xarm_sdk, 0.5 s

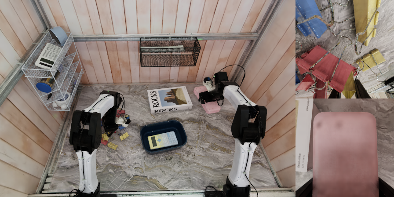R 533 -322 82, 44 10 -89, 22 -98 0, 87. L 325 270 55, -28 21 -94, -89 -41 18, 20. Camera -118 60 886, 64 -1 -77, -3 -100 -1
right.set_servo_cartesian([532.6, -321.9, 82.2, 179.9, -26.7, 12.6])
right.set_gripper_position(832)
left.set_servo_cartesian([325.4, 270.2, 54.7, 169.3, 17.8, -68.4])
left.set_gripper_position(193)

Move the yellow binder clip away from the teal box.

right.set_servo_cartesian([482.9, -267.3, 101.4, 180.4, -28.4, 30.4])
right.set_gripper_position(726)
left.set_servo_cartesian([314.7, 287.4, 105.4, 169.1, 18.1, -69.3])
left.set_gripper_position(67)
